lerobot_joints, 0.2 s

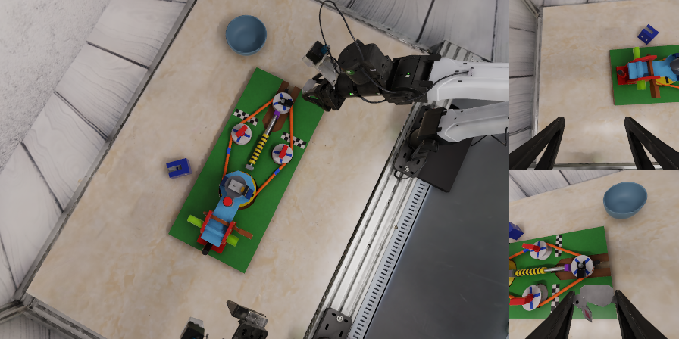R joints 7 70 38 -17 0 15, 327 -264 113, 66 8 -75, -8 -98 -18, 54. L joints -2 62 62 -57 -1 2, 273 300 212, 54 -1 -84, -5 -100 -3, 80. Camera 318 72 845, 6 -12 -99, -89 -46 0
{"right_j1.pos": 7.3, "right_j2.pos": 70.2, "right_j3.pos": 38.1, "right_j4.pos": -16.6, "right_j5.pos": 0.2, "right_j6.pos": 15.2, "right_grip.pos": 58, "left_j1.pos": -1.9, "left_j2.pos": 62.3, "left_j3.pos": 61.9, "left_j4.pos": -56.9, "left_j5.pos": -0.6, "left_j6.pos": 1.8, "left_grip.pos": 86}

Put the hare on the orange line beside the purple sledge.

{"right_j1.pos": 3.9, "right_j2.pos": 77.9, "right_j3.pos": 49.1, "right_j4.pos": -31.4, "right_j5.pos": -6.2, "right_j6.pos": 22.0, "right_grip.pos": 14, "left_j1.pos": -2.3, "left_j2.pos": 62.8, "left_j3.pos": 62.3, "left_j4.pos": -56.9, "left_j5.pos": -1.0, "left_j6.pos": 1.6, "left_grip.pos": 86}
